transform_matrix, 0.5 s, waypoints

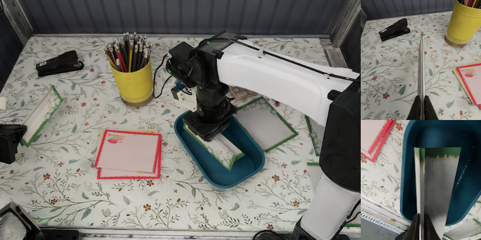R 224 -91 138, -2 -3 -100, 66 -75 1, 6. L 234 359 143, 83 -23 -50, -26 -97 1, 4. Camera -129 -41 704, 57 3 -82, 2 -100 -2
right matrix: 0.751 0.660 -0.024 0.224 0.659 -0.751 -0.031 -0.091 -0.038 0.007 -0.999 0.138; gripper: 0.006
left matrix: 0.489 -0.259 0.833 0.234 -0.124 -0.966 -0.227 0.359 0.863 0.008 -0.505 0.143; gripper: 0.004

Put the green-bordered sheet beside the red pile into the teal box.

right matrix: 0.852 0.523 -0.010 0.243 0.523 -0.852 -0.011 -0.123 -0.014 0.004 -1.000 0.095; gripper: 0.000
left matrix: 0.491 -0.258 0.832 0.234 -0.123 -0.966 -0.227 0.359 0.863 0.009 -0.506 0.143; gripper: 0.000
